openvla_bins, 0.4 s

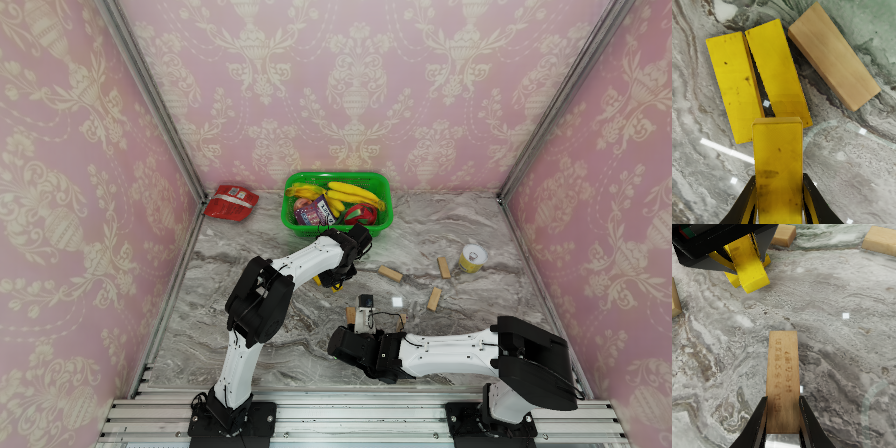R 48 275 839, -18 -9 98, 98 9 19, 24. L -10 162 949, -13 43 90, 91 -31 28, 29. Camera 897, 0 -62 -78

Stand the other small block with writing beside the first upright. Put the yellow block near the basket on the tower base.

146 118 110 96 128 174 0 91 123 123 128 122 121 0
